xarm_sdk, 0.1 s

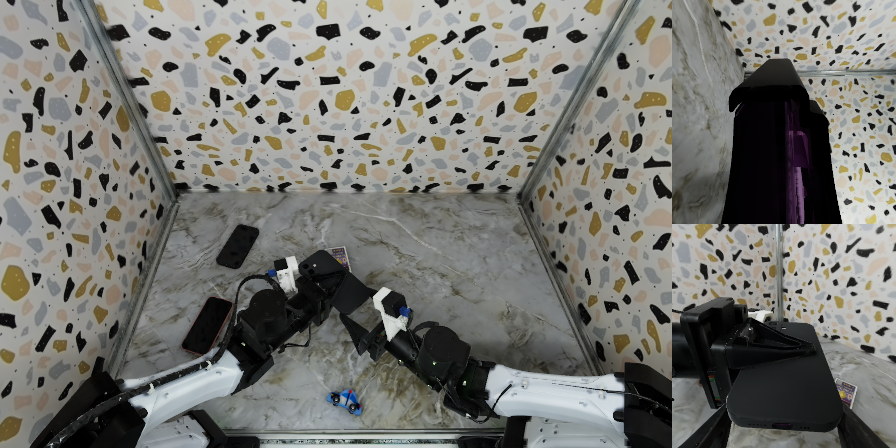R 214 6 236, 71 71 -3, 71 -71 0, 74. L 274 43 243, 69 -73 -2, 1 -2 100, 9. Camera -138 62 889, 65 -1 -76, 0 -100 1
right.set_servo_cartesian([214.4, 6.3, 235.6, -177.9, -88.5, 42.8])
right.set_gripper_position(674)
left.set_servo_cartesian([273.7, 43.4, 242.7, 91.2, -0.2, 43.4])
left.set_gripper_position(82)

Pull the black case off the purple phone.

right.set_servo_cartesian([224.5, 18.0, 237.6, -188.0, -88.7, 53.0])
right.set_gripper_position(583)
left.set_servo_cartesian([273.0, 42.6, 243.0, 90.9, 0.6, 44.1])
left.set_gripper_position(0)
